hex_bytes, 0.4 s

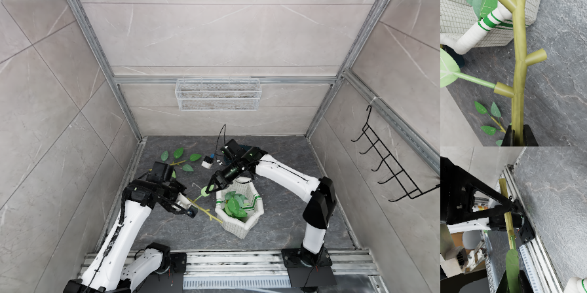R -37 651 331, -75 52 -41, 29 82 50, 8. L -139 676 315, 35 88 32, -52 47 -71, 8. Camera 902, 1 76 65, 100 -1 0

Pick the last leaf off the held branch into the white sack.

7717DE8B680576E838FFF7F97EB7FD8117FD80CFFF
